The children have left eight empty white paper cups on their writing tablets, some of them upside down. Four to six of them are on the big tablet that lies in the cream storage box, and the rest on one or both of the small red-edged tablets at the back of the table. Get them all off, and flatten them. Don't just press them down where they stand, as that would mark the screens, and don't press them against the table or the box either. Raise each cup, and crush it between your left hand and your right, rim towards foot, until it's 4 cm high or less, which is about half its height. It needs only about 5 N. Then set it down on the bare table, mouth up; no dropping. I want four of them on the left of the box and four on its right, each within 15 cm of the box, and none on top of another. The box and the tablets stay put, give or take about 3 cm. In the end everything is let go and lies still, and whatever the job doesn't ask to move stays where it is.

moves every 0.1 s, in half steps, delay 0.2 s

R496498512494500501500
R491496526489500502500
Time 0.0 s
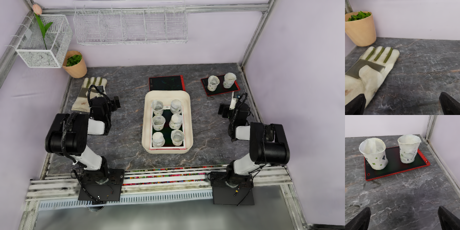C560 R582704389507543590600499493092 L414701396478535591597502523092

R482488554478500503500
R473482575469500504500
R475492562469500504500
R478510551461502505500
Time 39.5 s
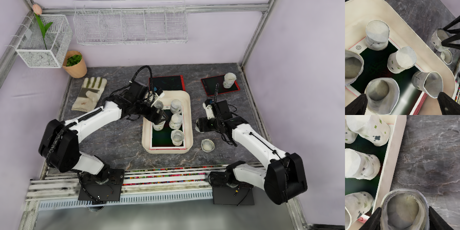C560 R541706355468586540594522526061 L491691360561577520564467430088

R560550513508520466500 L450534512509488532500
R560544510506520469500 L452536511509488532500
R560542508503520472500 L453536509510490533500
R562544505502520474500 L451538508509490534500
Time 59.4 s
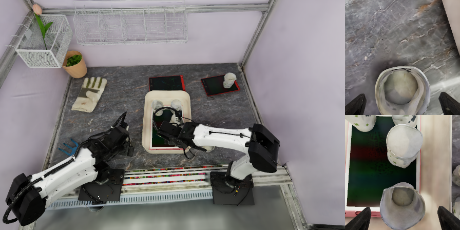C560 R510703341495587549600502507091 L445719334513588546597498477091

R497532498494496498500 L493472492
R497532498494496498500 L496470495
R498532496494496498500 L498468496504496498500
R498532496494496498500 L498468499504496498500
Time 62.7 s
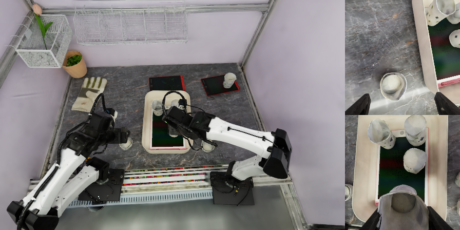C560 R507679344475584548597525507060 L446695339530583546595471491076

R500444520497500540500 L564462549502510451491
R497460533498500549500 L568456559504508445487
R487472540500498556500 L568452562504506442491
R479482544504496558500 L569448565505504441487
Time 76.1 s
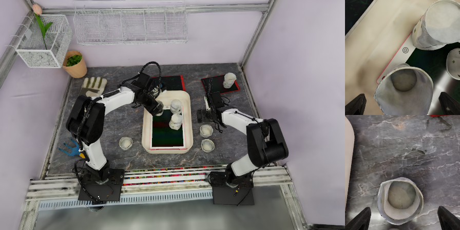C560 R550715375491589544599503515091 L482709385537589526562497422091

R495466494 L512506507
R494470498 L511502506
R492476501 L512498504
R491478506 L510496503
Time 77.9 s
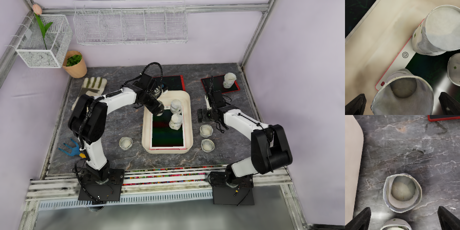C560 R550710374490589545599503516091 L484710386537589528563498422075

hold
hold
hold
R500490500499502504500 L498486499498500499507
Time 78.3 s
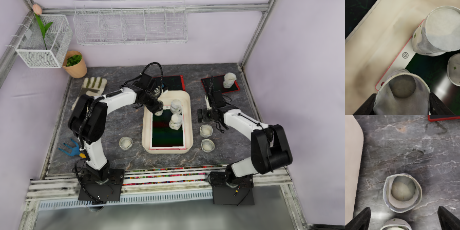C560 R550710374490589545599503516091 L485710386537589528563498422061

R500478500500502510500 L498468499
R500448500499502522500 L500428497494496491500
R498424499499502532500 L501392498492492484500
R498406499498504539500 L500360493486488472500
R495404494494504544500 L497340488482484464500
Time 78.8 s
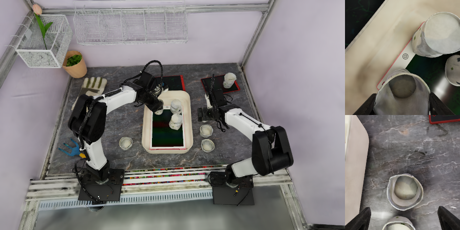C560 R549704374484587546598510515091 L486705387538588527564496423061

R487428485490502543490 L493352482478482460500
R481448483488500542490 L495374474474484462500
R479470481489498534494 L497412468473488469500
R471478488489500537491 L498438466473488467500
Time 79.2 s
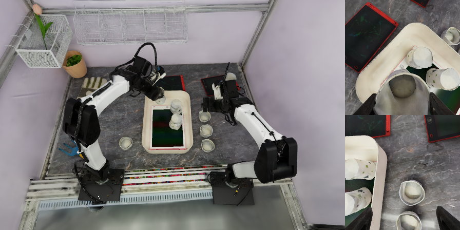C560 R548689376468582548595530512082 L486682390551581528568481430061

R465478496493500542492 L499448469474486462500
R459476501495502546488 L501460473474482455500
R456474509498504549491 L504470475475480451500
R453474512500504550487 L509480479476480449500
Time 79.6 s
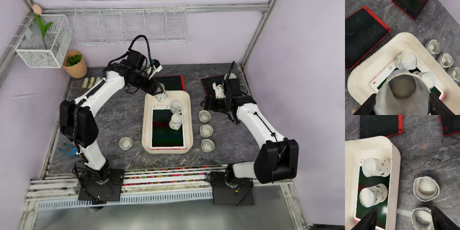C560 R544686374454578544588547509070 L486675388561576523570463439061

R455480513498504552491 L513476487480480447500
R456484512497504550488 L513470493483480447500
R456484512497504550492 L512464494486480446500
R456482512498504552487 L512460497487480445500
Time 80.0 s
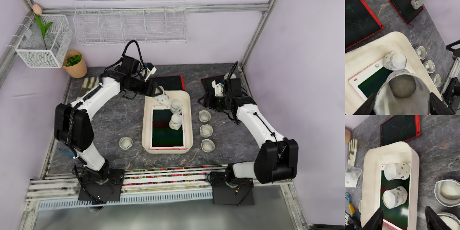C560 R538682376439566544575566506054 L487678384572566521567441455061

R455484513498502552491 L510460497487480445500
R455482513500502550487 L510460497487480445500
R453478515500502550492 L508458499490480444500
R453478515500502550488 L510456500490480444500
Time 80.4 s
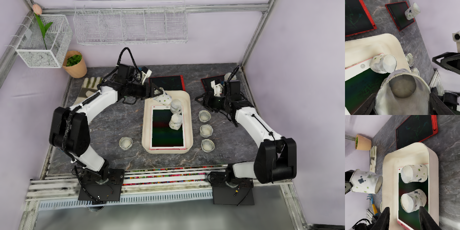C560 R532680377427551546558581502037 L488679383582551524556423471061

R452478514501500551492 L507454500491480446500
R452476514501502551487 L506450502491480446500
R455472513502502550491 L504448501491480446500
R453468512504502551491 L504448501494480445500
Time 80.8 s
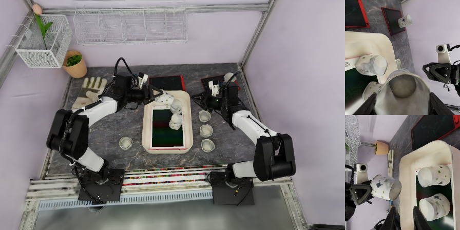C560 R525678379418533547536593497019 L490681383589533531538408490061

R455466513507502550495 L506448499494480445500
R456470509506502545500 L503452500496480452500
R461470508506502538500 L503458502498484460500
R471472505508504529500 L500466503499486469500
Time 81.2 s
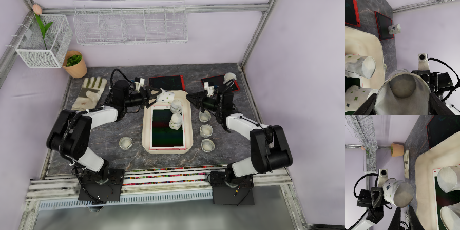C560 R518677381414517548517598495013 L490678382591517538519402499061

R480478507507506523500 L499472504499488474500
R486490505507506518500 L497480500500490480500
R489498504505506514500 L497484500501492486500
R490502503503506512500 L496488499500494487500
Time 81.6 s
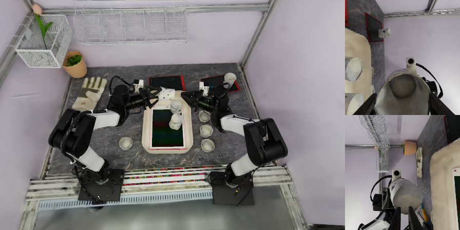C560 R513673381412505548504600496013 L491675383590507543507400503061

R489504502504506511500 L496490499501494488500
R490506500503506510500 L497496498500494490500
R497508500504504505500 L498498496500496493500
R502508501503504502500 L498496496502498494500
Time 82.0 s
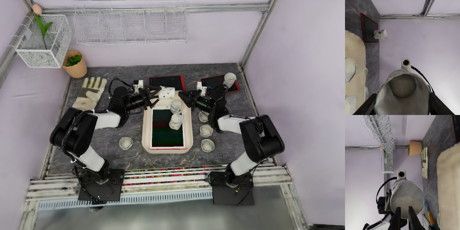C560 R510672382413501549499600497013 L491674383589504545502400505061

R506508502 L495494496
R506510502 L495496496
R504512501 L497498498
R504510501
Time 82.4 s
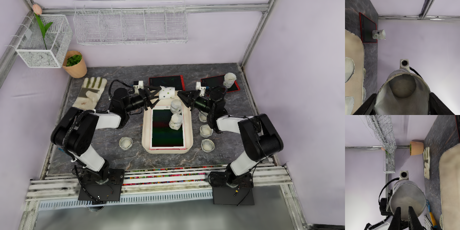C560 R510672382413499549498600497013 L491674383589502546499400505061

R506512499
R503508500
R503504500
hold
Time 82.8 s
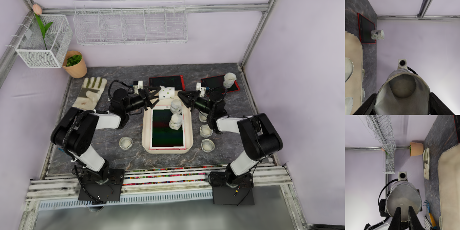C560 R510673382413499550497600497013 L491674383589501546499400504061

hold
hold
hold
R488502496 L512502494
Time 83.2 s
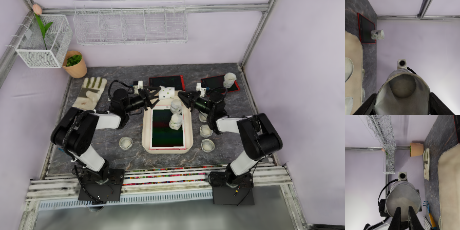C560 R510673382413499550497600498013 L491674383589501546499400504061

R477502490 L521502489
R470502487 L528502486
R471502488 L527500488
R476500489 L522498491
R471500483 L527498485
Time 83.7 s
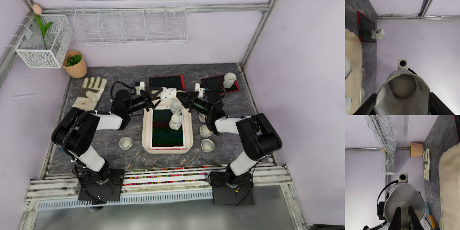C560 R509673382415499553497600498013 L493674382588501548499400504061

R464500475500492500500 L530498480
R457500470500488500500 L534498475502508501500
R457500467500486500500 L536498472502510501500
R460500470500484500500 L532496474502510501500
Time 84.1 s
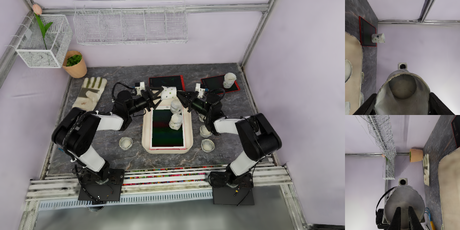C560 R508673383418499557497600498013 L494674383586501551499400504061

R466498472500484500500 L525496477502512501500
R469498471500484500500 L523496477502512501500
R471498473500482500500 L523496477502514501500
R471498473500482500500 L523496477502514501500
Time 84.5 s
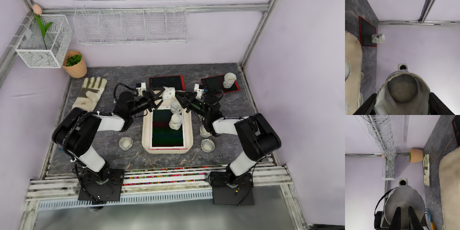C560 R507674382418499558497600498013 L495674382585501552499400504061

R469500471500482500500 L523496477502514501500
R472500474500484500500 L521496479502514501500
R479498479500486500500 L516496482502512501500
R487496485500490500500 L511494488503508500500
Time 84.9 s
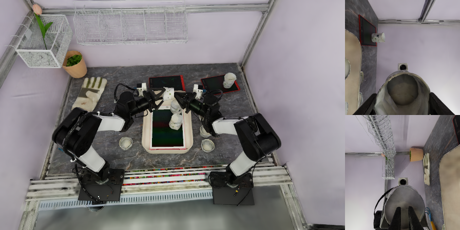C560 R505674381417499555498600498013 L496675381586502550499400505061

R493496492500494500500 L508494493
R497496498 L504494498
L503494500
L503494500
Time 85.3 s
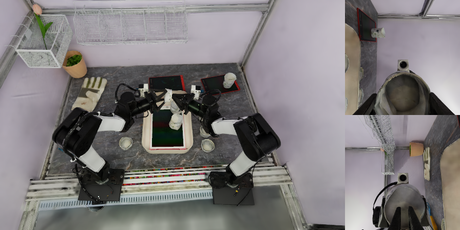C560 R503674379415499552498600498013 L497675380588502548500400505061

L503494500
L503494500
L503494500
R498496499 L503494500
L503494500
L503494500
L503494500
R506496499 L487494500
R513496500 L472496501502502501500
R532498497502496497509 L448502506502502511500
R553500500503498492509 L426510514503498520500
R563504503508500483516 L415524528503494532500
R569506512511506473511 L412540543502490544500
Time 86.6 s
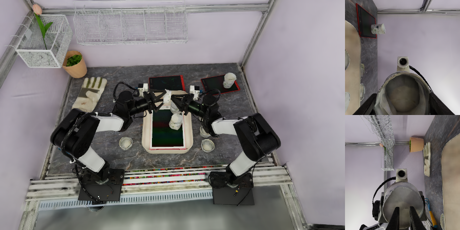C560 R502674375410500544499600498021 L495673378591504542503400502061

R554512511515504464516 L418550548498490552500
R542522512517502455511 L421550548500490556500
R535524517518502451517 L418556545501490558500
R534524518519504449511 L413562542499490560500
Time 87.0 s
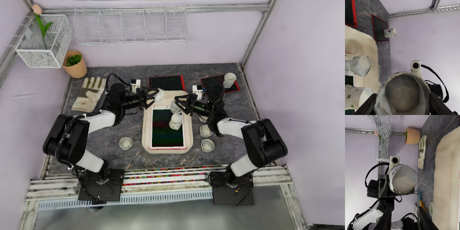C560 R506674372407509536511599506042 L485677383589521542523403499061

R537528518520504447517 L410564539498490562500
R541532516518504446511 L408566541499488564500
R539532515520502445517 L404574543497486566500
R539532512521502443511 L400580545496486568500
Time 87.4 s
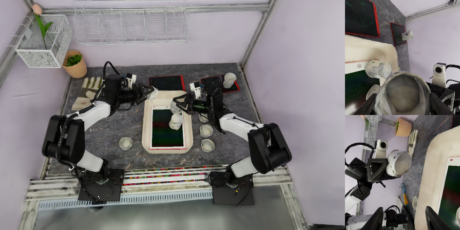C560 R506676371408524529530594518064 L477680387582540541546411494061

R540532513522504441517 L396580544496484568500
R542532512520504440511 L393576544498484569500
R543532510522504439512 L390572542499486570500
R546532510523504440507 L387570542499486570500
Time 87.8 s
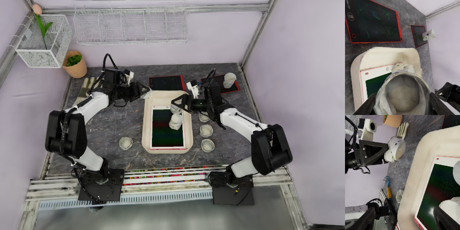C560 R506679369412541524547583531085 L468687392569559541568427492061

R547538508523502437500 L384568543499486570500
R550544508523502437500 L383566541499484570500
R550546510523502437500 L384564540501484571500
R551552509524502435500 L384562540501484571500
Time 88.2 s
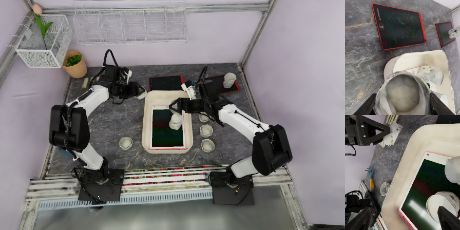C560 R505681366421557522560567544091 L459694397551575542585448489061

R553556510524502435500 L395574536501484571500
R553556513524502435500 L406584531501484571500
R555550517523506440500 L425592523501484561500
R554540521520508447500 L441584518502486550500
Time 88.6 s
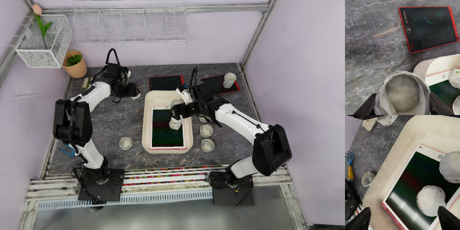C560 R505687362434572522568546557091 L450703401529585544596473489061

R555530524520510455500 L445576513504484538500
R552524527518512461500 L443566512505482534500
R551518529513514467500 L445552513504482528500
R548518526513514467500 L447544513505482524500
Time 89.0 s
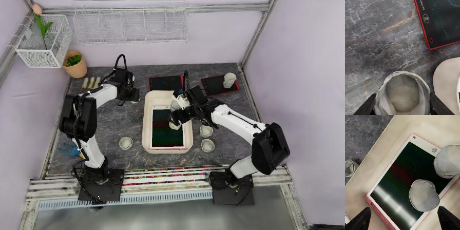C560 R506692360445580524571530564091 L449713402517588543598488487061

R548518526513514467500 L449540511503482520500
R545518524514512468500 L450542507502482517500
R546518525514512468500 L451542505501484516500
R548516526514512468500 L452542504501484516500
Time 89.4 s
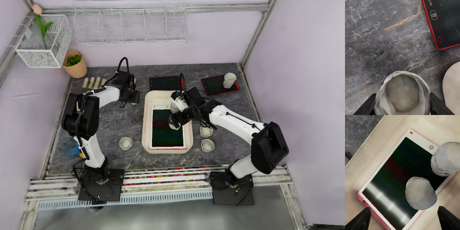C560 R506694359451583525571522566091 L449717403513588545599492487061

R546516525514512468500 L452534504499484514500
R547516524514512468500 L452528504499484514500
R548512526512514471500 L450524502499484514500
R548508529510516477500 L452524501499484514500
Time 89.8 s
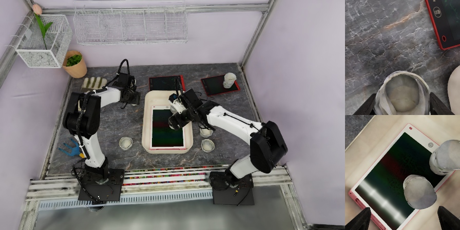C560 R506696358456586526570514570091 L449719403513588546599492487061

R547504531509518479500 L452524501498484516500
R544502531509518482500 L450524500498484516500
R543500530508518483500 L458522498497486513500
R543502530508516483500 L464514501497488510500
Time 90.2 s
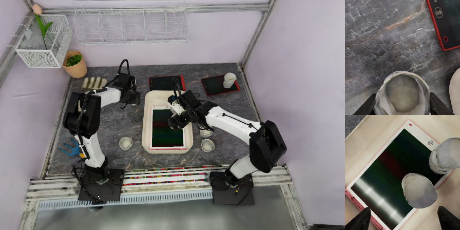C560 R507697358459587527570511570091 L448720403511588546599494488061

R538500526508514486500 L475506503500490507500
R531502521506512489500 L485500503500494503500
R523502515504510491500 L495496504
R514500511504506495500
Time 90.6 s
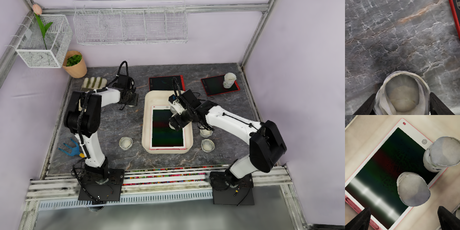C560 R510697360464588530573506568091 L444722403504589545600499492061

R506498505
L502496501
L503496502
L503496502
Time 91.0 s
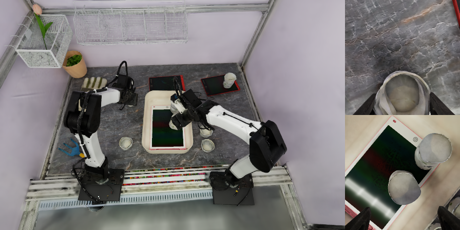C560 R512698361468589533575503566091 L443722403504589545600499493061

L503498500
L502498501
L502498501
L502496501
L502498501
R488518509 L502498501500500500523
R481536518 L502498501500500500523
R484536518 L500498500500500500513
R486536515500500500493 L500484490500500500509
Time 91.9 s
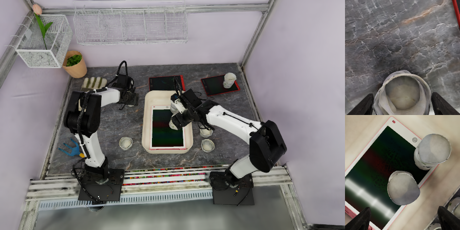C560 R511698362467588533575503566091 L443722403504589546600499493083

R489528512500500500493 L499474482500500500509
R490528510 L499464479500500500505
R492532507 L500456480
R494526505 L500460480
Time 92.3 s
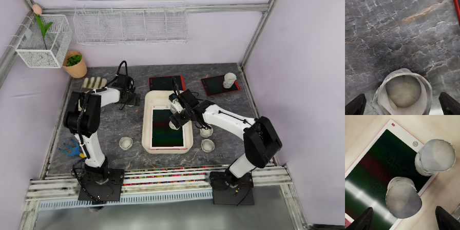C560 R509702365467588533575503566085 L443721402504589545600499493091

R495524504 L501470478
R496524502 L501476478
R496524502 L503478480
R497526500 L503476480
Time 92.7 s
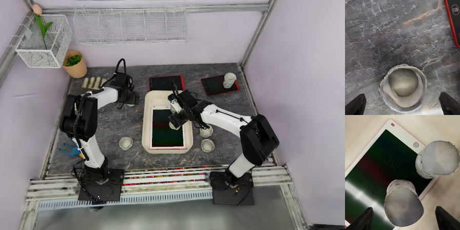C560 R508703366467588534575503566085 L442716401504589545600499494091

R497526500 L503478480
R498524499 L502482484
R500520497 L505488486
R501520496 L504492488
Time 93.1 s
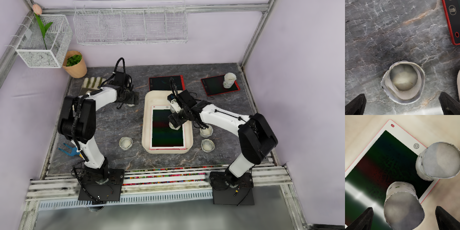C560 R508704366467588534575503566085 L442713399504589545600499494091

R501520496 L506492489
R501520496 L504492491
R501518496 L504492491
R501512496 L503494492
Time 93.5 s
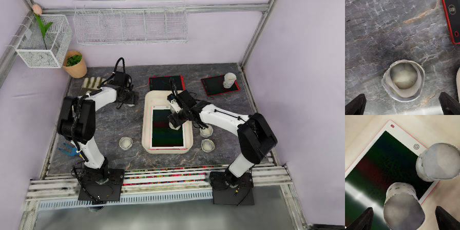C560 R508705366467588534575503566085 L442713399504589545600499494091

R500504497 L503498492
L502502494
L501504496
hold
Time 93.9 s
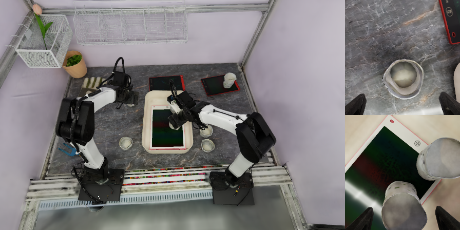C560 R508707366468589533575503566085 L442712398504589546600499494091

hold
hold
hold
R500500500499500502464
R500500500499500502464
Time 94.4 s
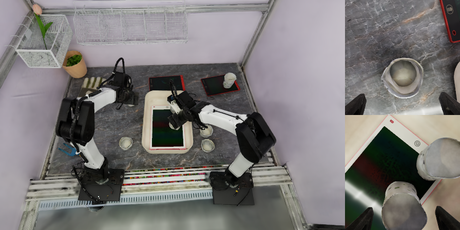C560 R508707366468589533575503566085 L442712398504589545600499494091

R500500500500500500482
R500500500500500500493
R500500500500500500493
R500500500500500500493
